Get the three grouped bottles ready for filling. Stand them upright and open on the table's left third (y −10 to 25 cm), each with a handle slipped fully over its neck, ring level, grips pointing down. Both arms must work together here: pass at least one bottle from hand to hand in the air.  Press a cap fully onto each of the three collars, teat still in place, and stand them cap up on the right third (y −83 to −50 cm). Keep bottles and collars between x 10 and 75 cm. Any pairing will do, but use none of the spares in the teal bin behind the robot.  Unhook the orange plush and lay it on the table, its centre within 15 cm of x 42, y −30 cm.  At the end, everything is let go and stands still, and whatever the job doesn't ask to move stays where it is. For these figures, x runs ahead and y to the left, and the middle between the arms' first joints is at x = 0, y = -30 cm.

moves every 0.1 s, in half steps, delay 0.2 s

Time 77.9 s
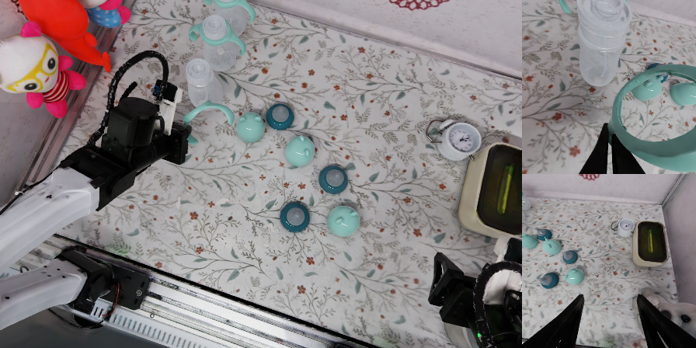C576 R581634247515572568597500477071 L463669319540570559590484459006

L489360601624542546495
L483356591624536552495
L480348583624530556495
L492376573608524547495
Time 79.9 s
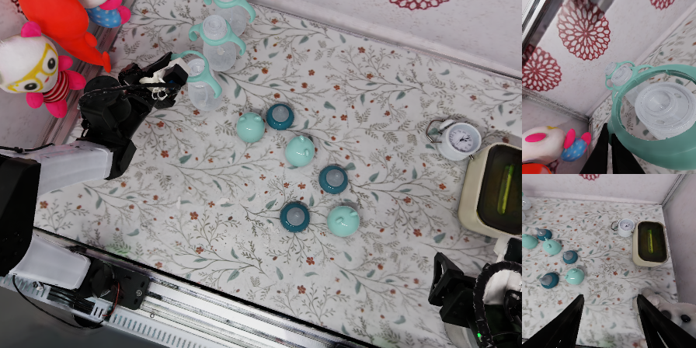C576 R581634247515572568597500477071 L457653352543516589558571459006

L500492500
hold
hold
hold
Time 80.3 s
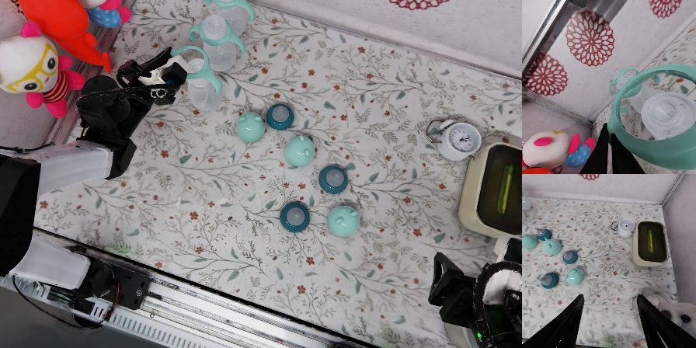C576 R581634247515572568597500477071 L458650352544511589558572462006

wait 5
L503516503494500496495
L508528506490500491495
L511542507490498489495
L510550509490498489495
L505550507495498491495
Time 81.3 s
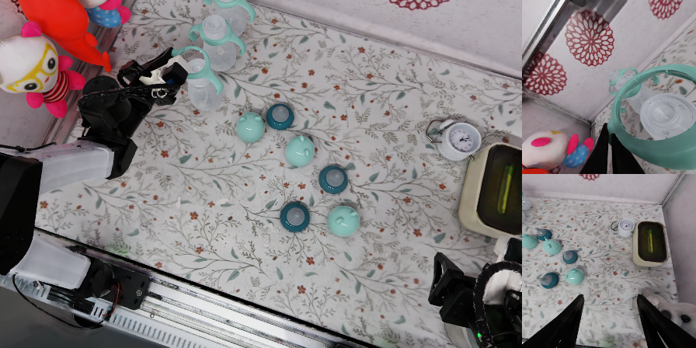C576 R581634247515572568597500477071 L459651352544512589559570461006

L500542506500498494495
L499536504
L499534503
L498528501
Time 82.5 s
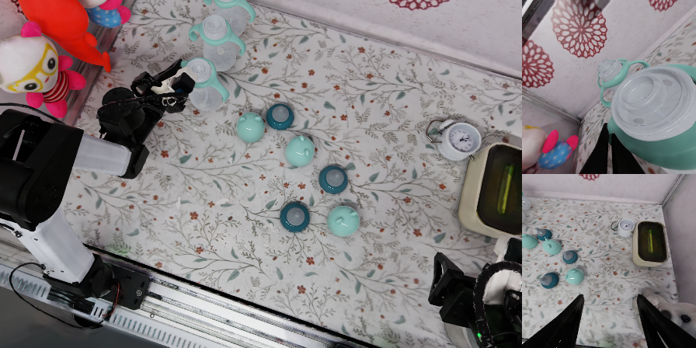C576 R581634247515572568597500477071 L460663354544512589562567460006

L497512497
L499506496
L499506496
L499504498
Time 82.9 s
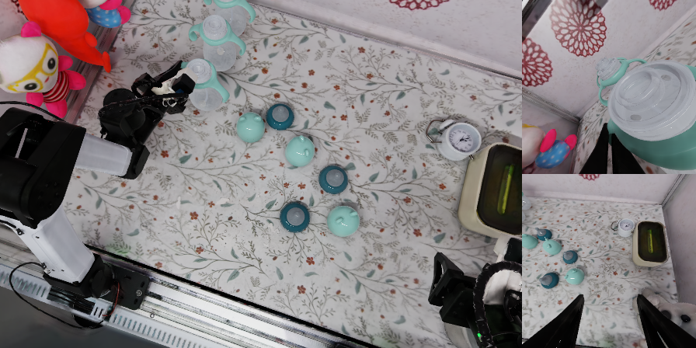C576 R581634247515572568597500477071 L460664353544512589562567459006

hold
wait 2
L494502502498500501514
L489500506498500501511
L489500506498500501508
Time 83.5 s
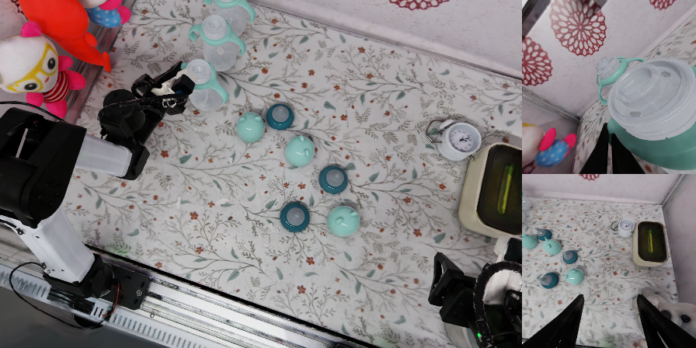C576 R581634247515572568597500477071 L460665353544513589563567459007

L493500505
L495500504498500501512
L499500503498502501512
L499500503498502501507
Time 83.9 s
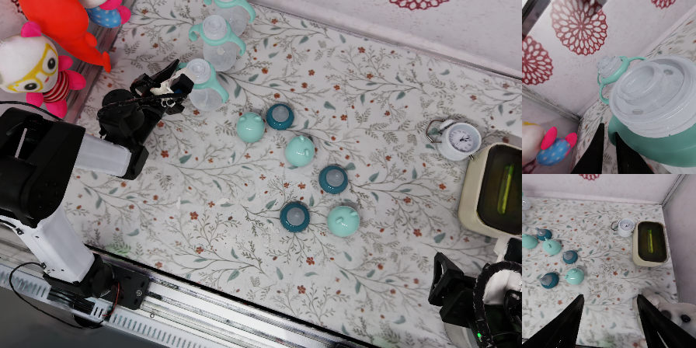C576 R581634247515572568597500477071 L459665353544513589563567460018

hold
hold
hold
L495494491
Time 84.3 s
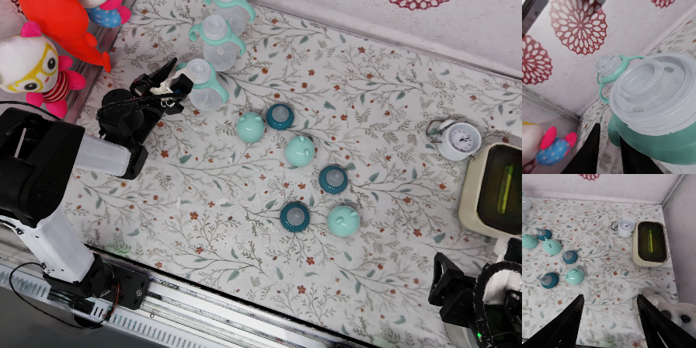C576 R581634247515572568597500477071 L459665353544513589563566459027

L488490479500500500500
L482488466500498500500
L480482456
R485504512497496503511 L476476451500498500500
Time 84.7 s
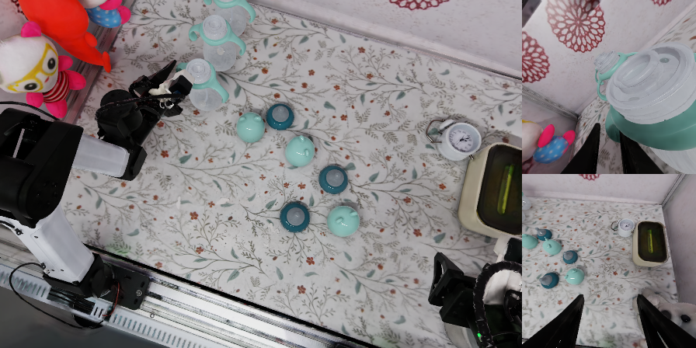C576 R581634247515572568597500477071 L458667352544516588562566457027

R471510521491492505511 L475474445502496499500
R441520542484484508506 L466468440495494498500
R421526559476480510500 L463468437489492493500
R399534576470482511500 L466466451482488490500
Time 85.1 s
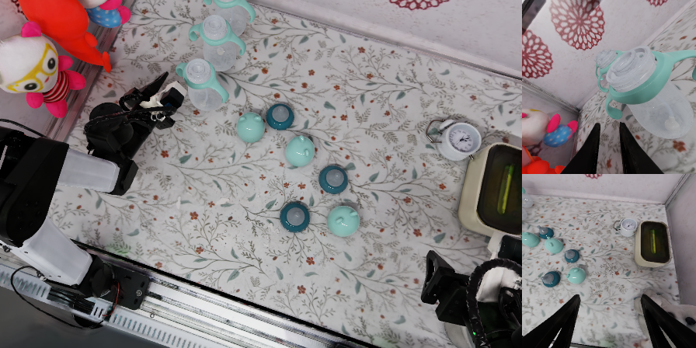C576 R578635249512573567598501481082 L454665344543518589562565457027

R390538585467488507500 L472472463476488485500
R385540589468496500500 L478488474468486486500
R387540590471502495500 L474502475463486485500
R389534590480510492500 L474504473461484486500
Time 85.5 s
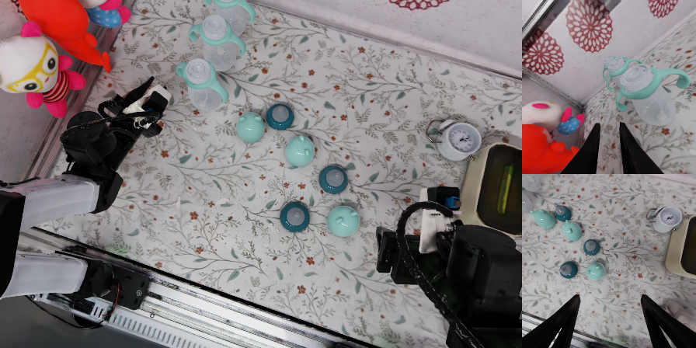C576 R559643261499585552600503498082 L450656337541519589568560457027

R390536591484516491500 L472496476463482485500
R391540589492522488500 L474486473465482485500
R390544591495524487500 L473482471465480485500
R391546589502528487500 L471484466465480485500
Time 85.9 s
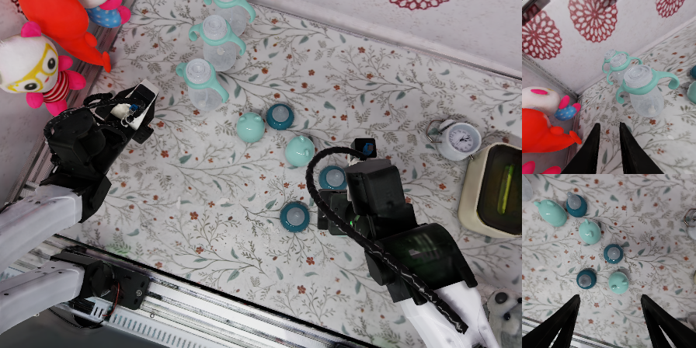C576 R538650277501591541600499500082 L447653333538529588574547453027

R392544591509530488500 L470484462465480485500
R395546588514534491500 L468484456463478485500
R397546587518536492500 L468482452464478487500
R407544579521536495500 L469480447464478487500
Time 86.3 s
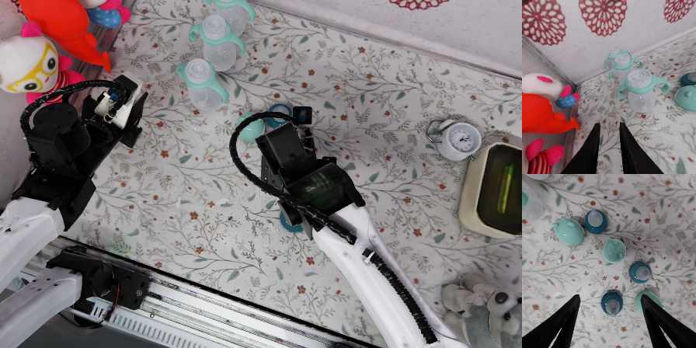C576 R517658293508591542600495492082 L443647328534538586581534453027

R416544574523534498500 L467482442464478487500
R437538556519530500500 L466486438462476488500
R451532549519528500500 L465484432462476488500
R471526533514522497500 L466484427463476490500
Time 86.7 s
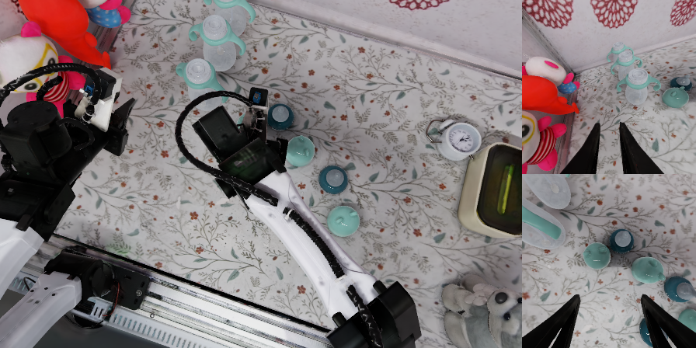C576 R498664307513585550598498479082 L440641321530547583587521457027

R482522521509518495500 L465484423463474490500
R496520508504512492500 L465488425463476492500
R504518501501510491500 L466492427464476494500
R510520492497506491500 L469496435466478495500
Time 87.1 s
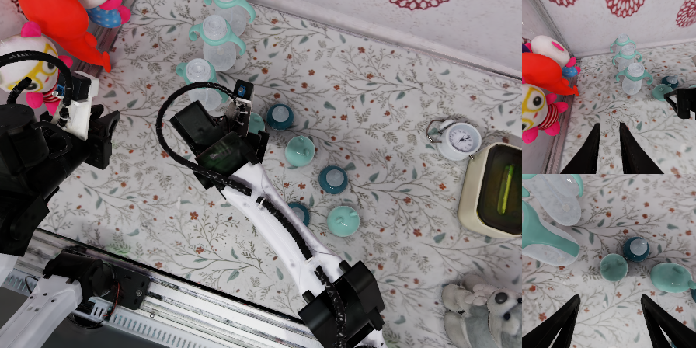C576 R491666314514581557595504470082 L436636311525558578592509463027

R508518493497504491500 L473498440471482497500
R506518494497504491500 L477500453478486499500
R506518494497504492500 L483500464483488500500
R506518494497502492500 L488500477490492501500
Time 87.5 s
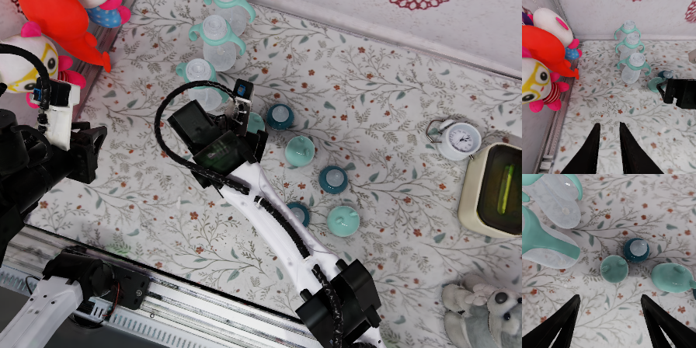C576 R491666314516581557595504468082 L432634303521568571596501471027

R506516494496502495500 L491496486496494501500
R505510496 L491496493
R503510497 L492492496
L493492498
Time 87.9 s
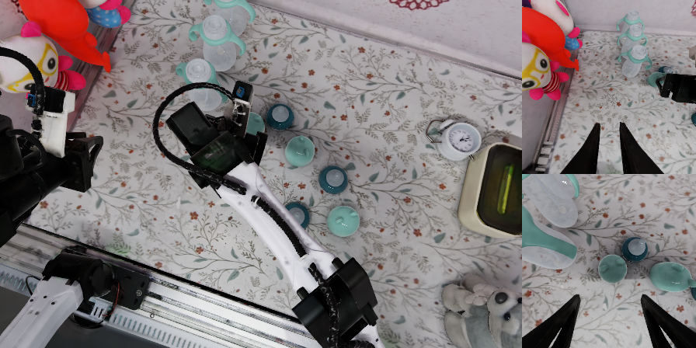C576 R491668314519581556594501467082 L431634299520572567596498473027

R498496501 L496492499
R498492501 L496490499
R499494503 L496492501
R498494501 L498494501
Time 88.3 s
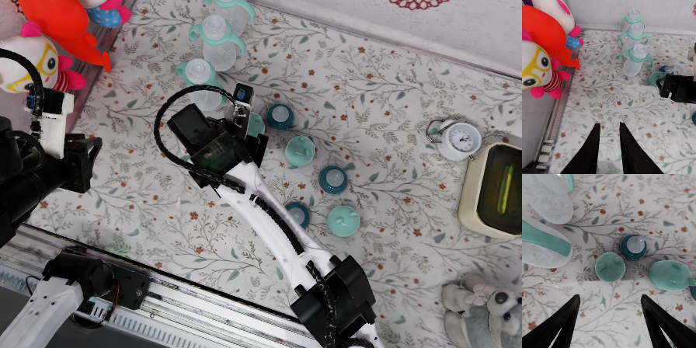C576 R492669313520581555594499467082 L430634299519572567597499474027

R499494503
R498494501
R498494501
R499494503
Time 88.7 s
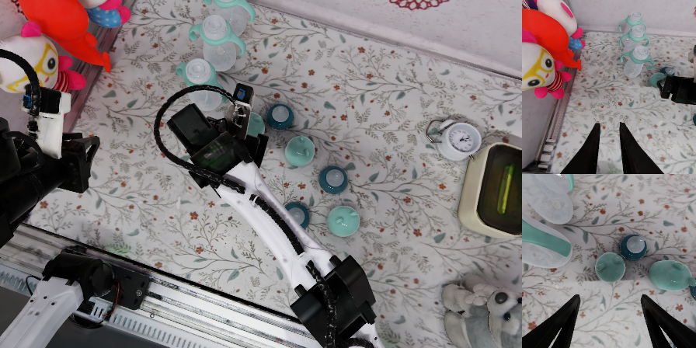C576 R492669313520581555594499467082 L430633299518571568597499475027

R498494501
R502510512
R506526523500504500500
R513552542497506499500
R515580556497508497500
R531596553492510494500
R540598543491512493500
R536572530492508494500
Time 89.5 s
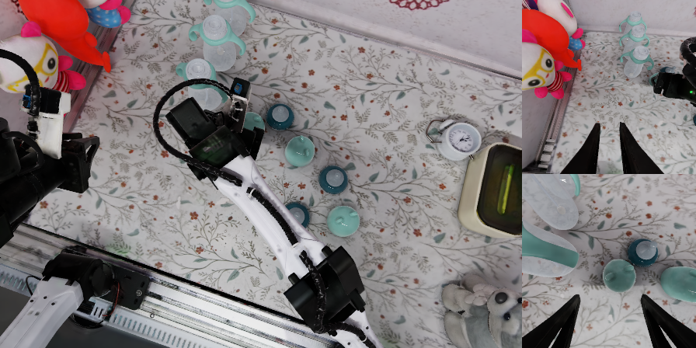C576 R490674320519580557594502465082 L430633299518571568597499475027

R526546520495506498500
R517526511
R512516504
R511518500
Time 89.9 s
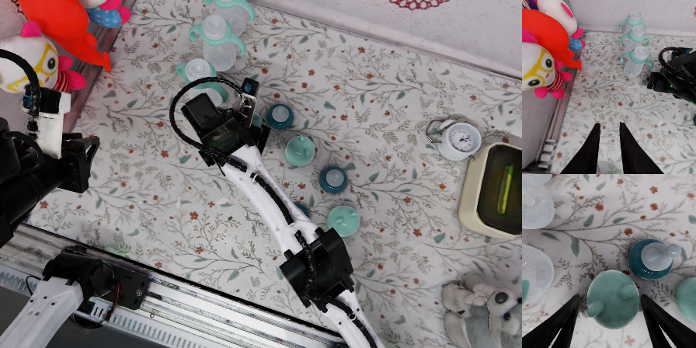C576 R494684325523581554592500461082 L430633299518571568597499475027

R512522498494502496500
R515522499494502496500
R515522499494502496500
R514522497494502496460
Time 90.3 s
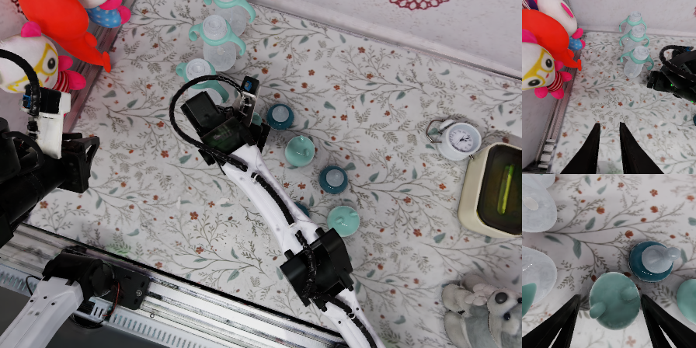C576 R494683326522581555592501461082 L430633299518571568597499475027

R512514498497502497460
R506506500499500498460
R504504499499500498460
R504506499499500498460
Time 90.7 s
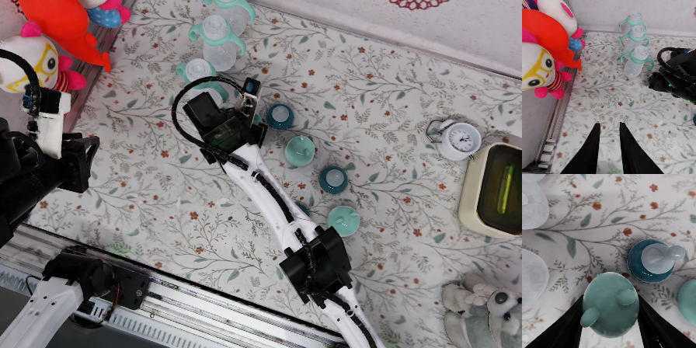C576 R495686325524582553592499461064 L430633299518571568597499475027

R503506497497500499460
R503486497500500500490
R501468497
R506432500502488499490
R510398505504476501490
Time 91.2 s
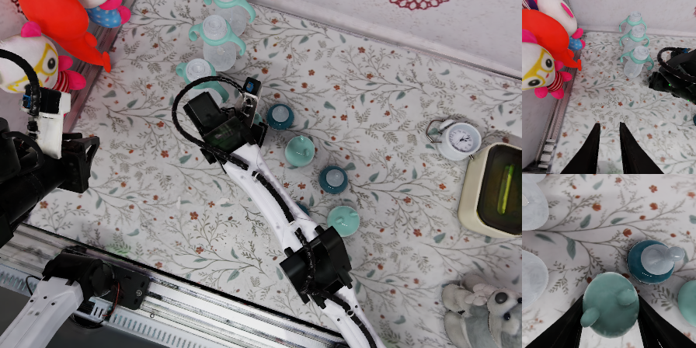C576 R495685325524581553592499460064 L430633299518571568597499475027

R518378510505456502490
R521348522512440509490
R527346529518428515490
R529356528522422515490
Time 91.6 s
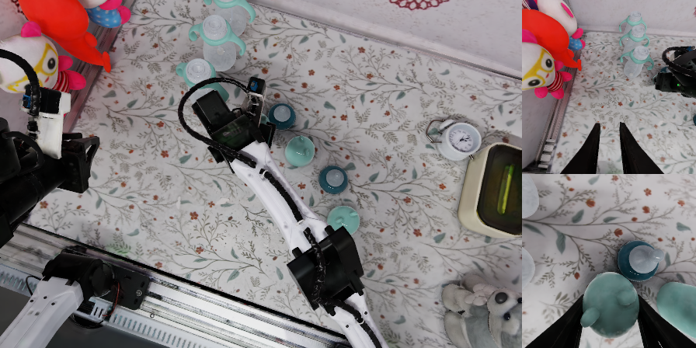C576 R501682323523584549595491470064 L430633299518571568597499475027

R526394519522422515490
R517426513522424515490
R503452508522430514490
R496458506522436514490
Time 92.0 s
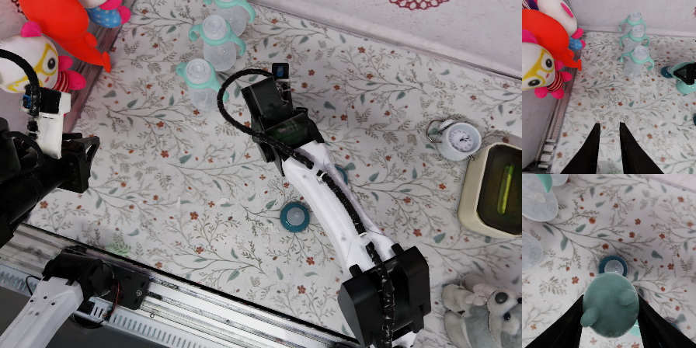C576 R514670322505585553600494499064 L430633299518571568597499475027

R483450512524448515490
R477440514524458515490
R469430521524468515490
R465424521524478515490
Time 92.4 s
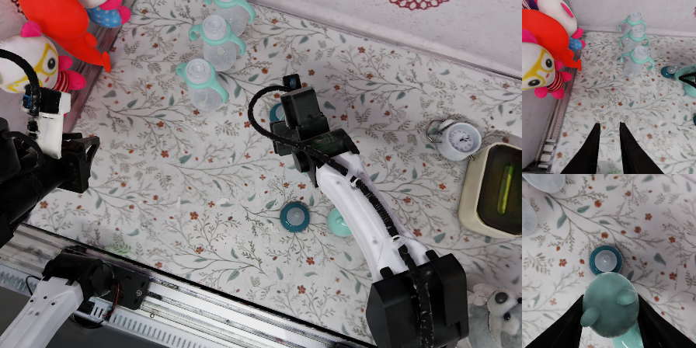C576 R520676319492586551597497522064 L430633299518571568597499475027

R465424521524484513490
R468426518522488514490
R472428516519490512490
R472430516519490512490
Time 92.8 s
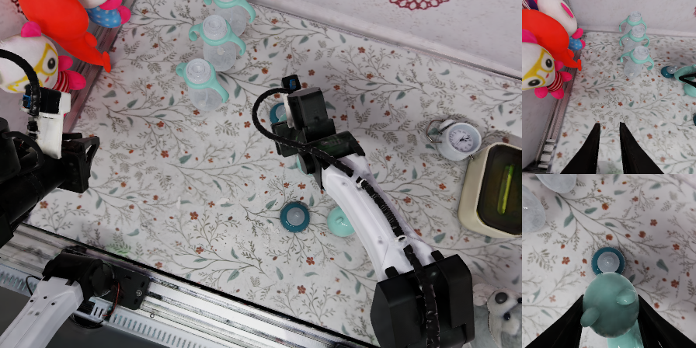C576 R520675320487584552596497529064 L430633299518571568597499475027

R476436515517492511490
R481456513513494508490
R489482506506496504490
R495502504
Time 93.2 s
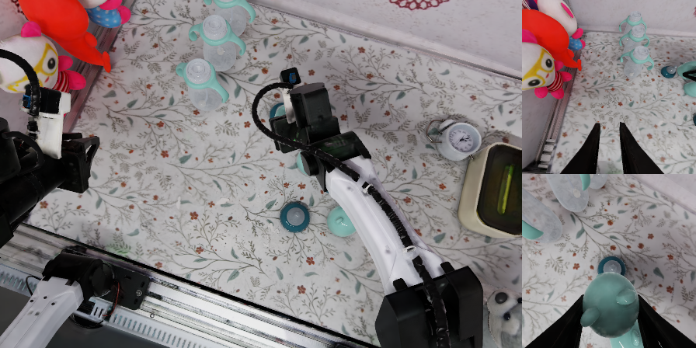C576 R518668322481580557595499532064 L430633299518571568597499475027

R500508500
R500508500
R500508500
R502508499
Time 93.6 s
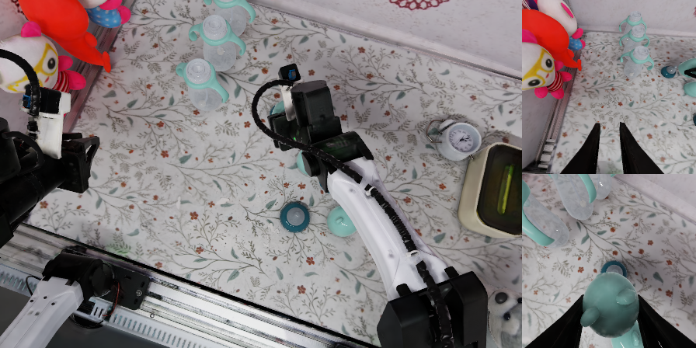C576 R517666322479578559594500533064 L430633299518571568597499475027

R503508501
R503508501
R500506500
R500508500
R500506500
R501510521
R499512540502502499490
R499520558504502501490
R502530559
R505544545
R508550529495500498490
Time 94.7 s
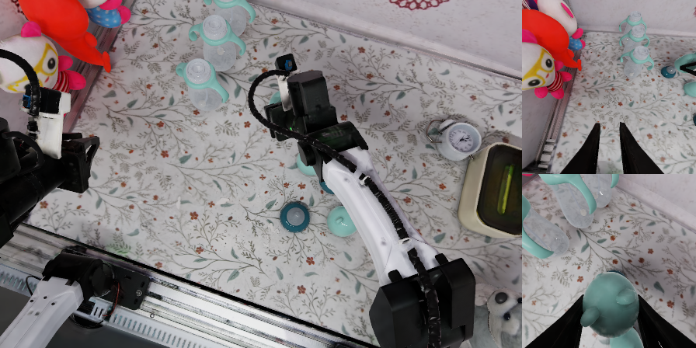C576 R515666329478577561594500533064 L430633299518571568597499475027

R509558507490500497490
R506558504490500497490
R504556501490500497490
R504550501490500497490
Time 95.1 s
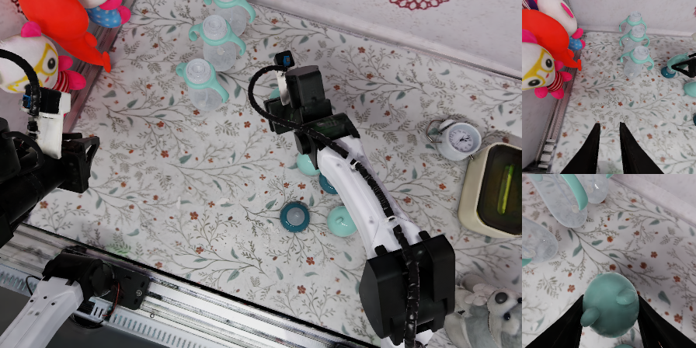C576 R515673333479578559594500533064 L430633299518571568597499475027

R504540501493500498490
R504532501
R505528496
R505530496495500498490
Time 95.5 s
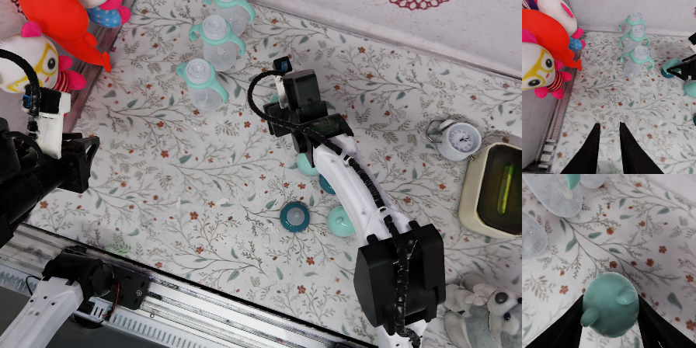C576 R515679333480580557594500533064 L430633299518571568597499475027

R505534496493500498490
R504540494493500498490
R506538494493500498490
R505542490493500498490
